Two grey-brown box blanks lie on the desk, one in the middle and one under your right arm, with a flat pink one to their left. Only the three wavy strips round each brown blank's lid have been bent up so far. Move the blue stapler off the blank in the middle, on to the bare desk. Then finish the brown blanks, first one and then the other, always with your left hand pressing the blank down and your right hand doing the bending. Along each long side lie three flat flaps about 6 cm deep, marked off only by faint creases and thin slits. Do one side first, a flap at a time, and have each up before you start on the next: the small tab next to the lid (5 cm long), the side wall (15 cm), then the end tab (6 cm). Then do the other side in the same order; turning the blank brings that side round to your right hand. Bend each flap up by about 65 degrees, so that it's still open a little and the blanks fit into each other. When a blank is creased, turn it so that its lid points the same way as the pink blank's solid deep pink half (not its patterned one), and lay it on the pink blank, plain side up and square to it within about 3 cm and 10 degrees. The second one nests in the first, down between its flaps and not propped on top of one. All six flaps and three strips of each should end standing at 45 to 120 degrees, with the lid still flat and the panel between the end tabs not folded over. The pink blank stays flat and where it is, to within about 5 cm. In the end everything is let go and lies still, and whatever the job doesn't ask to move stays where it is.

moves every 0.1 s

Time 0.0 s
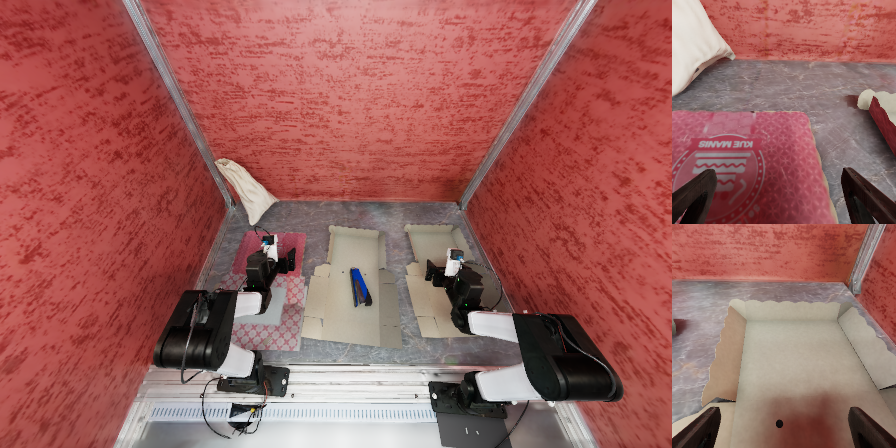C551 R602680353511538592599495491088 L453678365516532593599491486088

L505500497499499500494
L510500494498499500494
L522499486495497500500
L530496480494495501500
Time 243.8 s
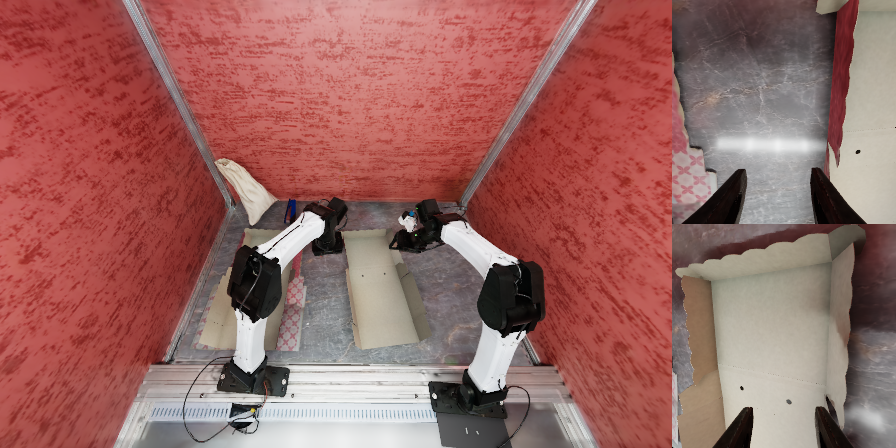C551 R559678365456588520590543509042 L498675358508598516599491506045

R518529506494497499500 L530516515505496498500
R512531504494497500500 L528519516504496498500
R510533506495497501500 L529521517505496498500
R506528505495497501500 L522516514504497499500
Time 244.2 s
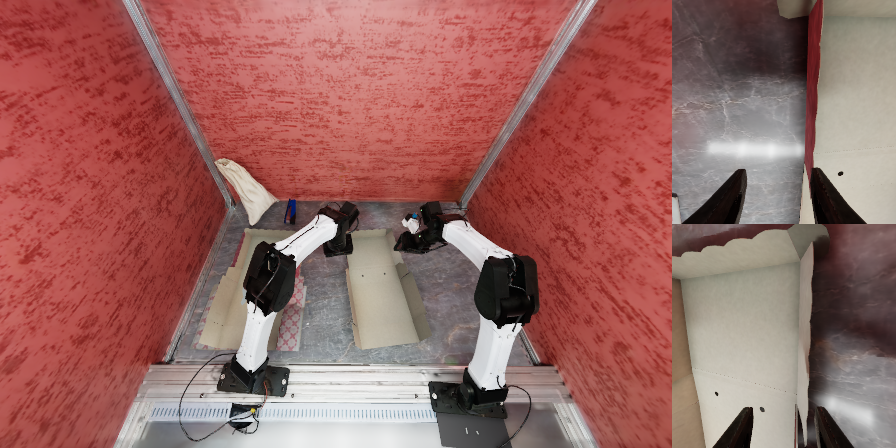C551 R566685367458589517591541509042 L508683361508598517599490508045

R502525504496498501500 L517515510504498499500
R497522503497499502500 L513513510504498499500
R495522502497499502500 L512514511504498499500
R495525500496500502500 L511515509503498499500
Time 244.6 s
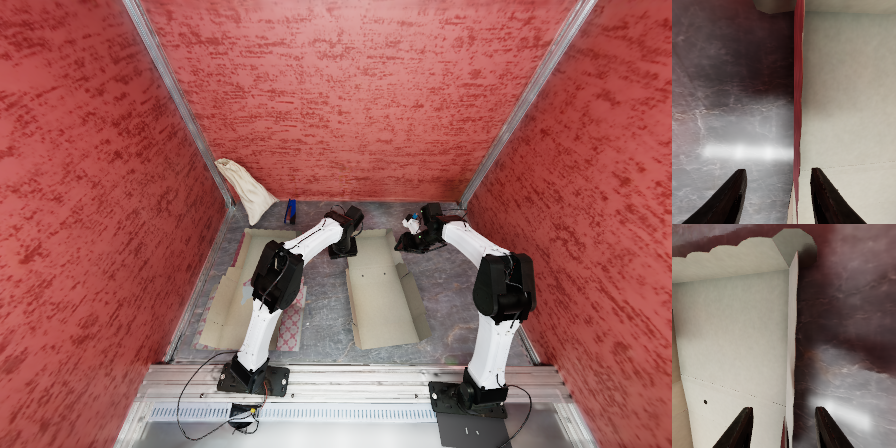C551 R567688370458589519591541511042 L511688362508598518599490509045

R495527496494500502500 L510511507503499499500
R495527494493500502500 L508508506503499499500
R495525494493500502500 L506507506503499499500
R494524494493500502500 L504509504
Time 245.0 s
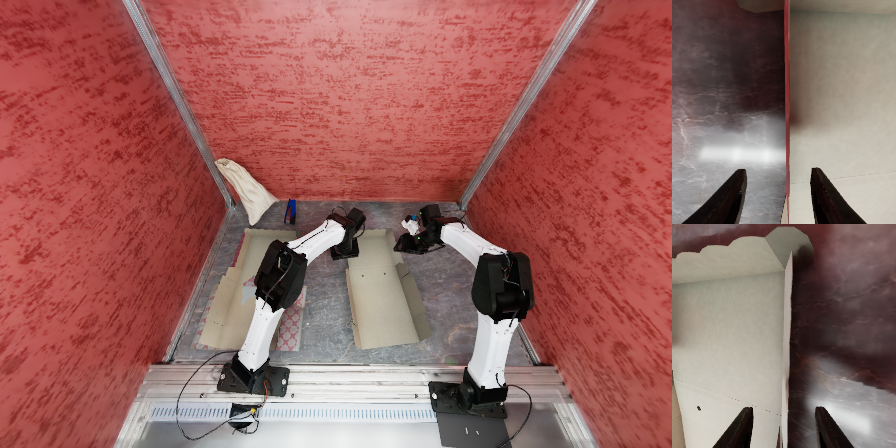C551 R567690370458589519591541511042 L513691363509598519599489509045

R494524493493500502500 L503512503
R493523492493500502500 L502512502
R493522491493500502500 L501513501
R493521492493500502500 L501513500
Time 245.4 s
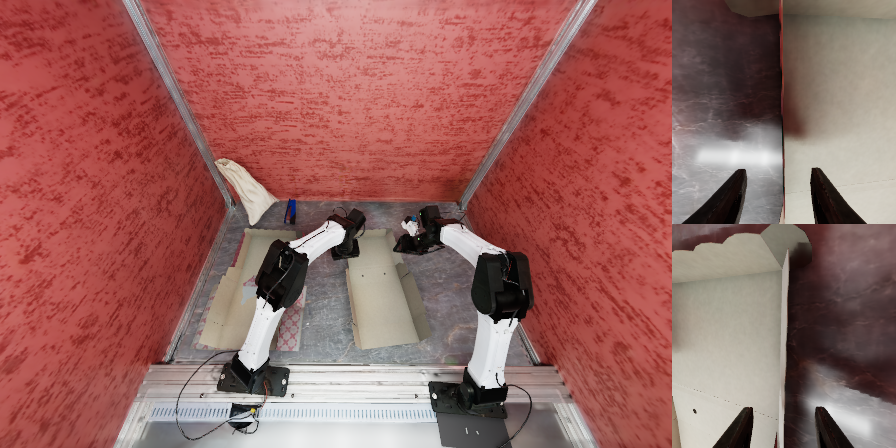C551 R567691370458588519591541511042 L514692364510597520599488509045

R493519492493500502500 L501510499
R493518492493500502500 L500508499
R493518492492500502500 L500507499
R493519491492500502500 L500507499
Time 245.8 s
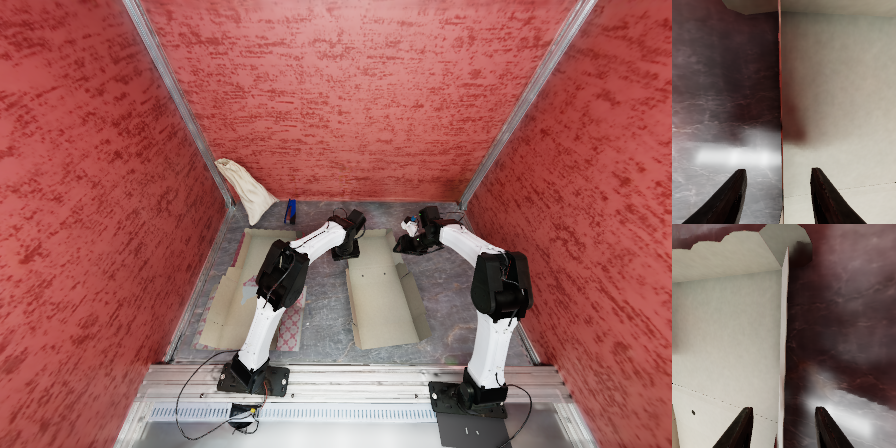C551 R567693370457588518590541511042 L514693364510597520599488509045

R494516492493500501500 L499507499
R496509494495500501500 L500505499
R498502496 L500503500
hold
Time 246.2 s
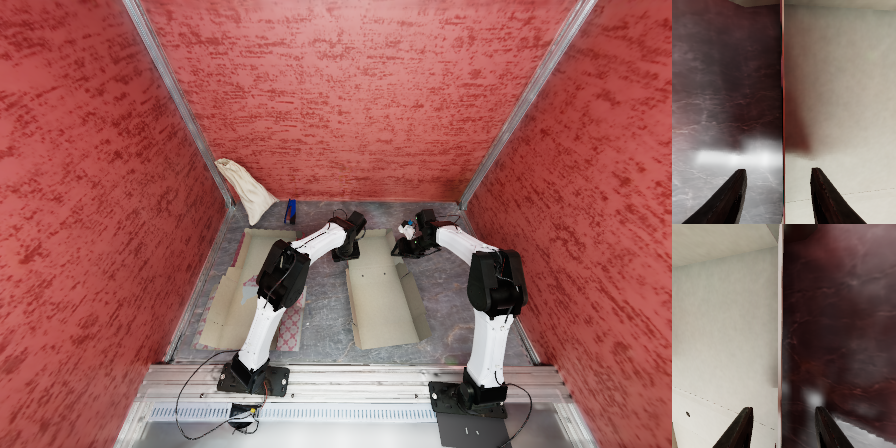C551 R565696369456589514590543509042 L514695364509597521599489509045

hold
hold
R501499501
R501499502
